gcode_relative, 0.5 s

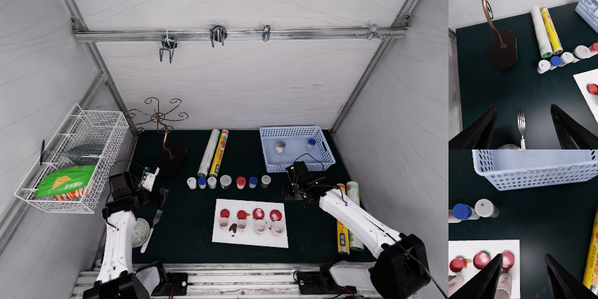R 303 -218 125, 44 -6 -90, -11 -99 2, 63. L 306 333 162, 66 -23 -71, -34 -94 0, 83. Camera -83 62 905, 62 0 -78, -1 -100 -1

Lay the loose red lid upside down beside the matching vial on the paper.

T1 G91 G1 X9.6 Y-42.0 Z7.7 A-0.1 B-3.1 C0.7 S64.4
T2 G91 G1 X0.0 Y0.0 Z0.0 A0.0 B0.0 C0.0 S83.4
